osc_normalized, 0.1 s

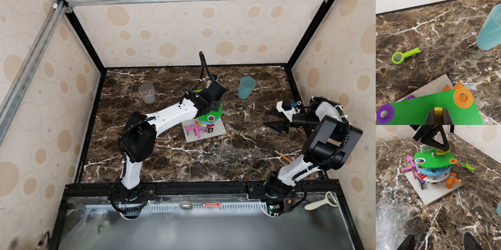R 272 -294 177, 35 86 -37, 93 -37 1, 56. L 387 -55 164, 67 -21 -71, -30 -96 1, 8. Camera -150 43 923, 47 1 -88, -2 -100 -2

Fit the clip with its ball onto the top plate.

[0.000, 0.000, 0.000, 0.000, 0.000, 0.000, -0.20, 0.000, -0.001, -0.003, 0.000, 0.000, 0.000, 1.00]
